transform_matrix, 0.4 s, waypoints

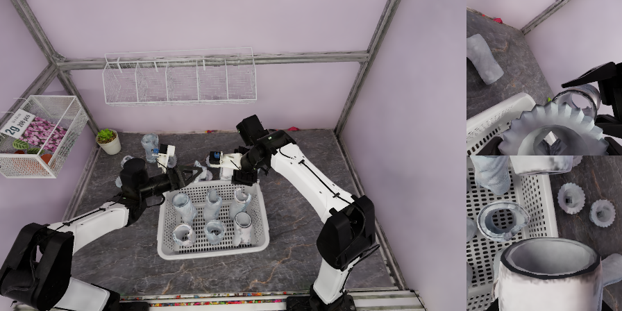R 355 -65 223, 27 42 -87, 96 -10 25, 57. L 356 62 230, 44 -89 -14, -45 -35 82, 70. Camera -116 -50 876, 64 -1 -77, -3 -100 -1
right matrix: -0.015 0.962 0.273 0.355 0.903 -0.104 0.417 -0.065 0.429 0.253 -0.867 0.223; gripper: 0.057
left matrix: 0.778 -0.451 0.437 0.356 0.298 -0.347 -0.889 0.062 0.553 0.822 -0.136 0.230; gripper: 0.070

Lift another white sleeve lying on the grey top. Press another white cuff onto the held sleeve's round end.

right matrix: -0.042 0.964 0.264 0.346 0.893 -0.082 0.443 -0.063 0.449 0.254 -0.857 0.234; gripper: 0.015
left matrix: 0.766 -0.520 0.378 0.323 0.307 -0.220 -0.926 0.053 0.565 0.825 -0.008 0.256; gripper: 0.029
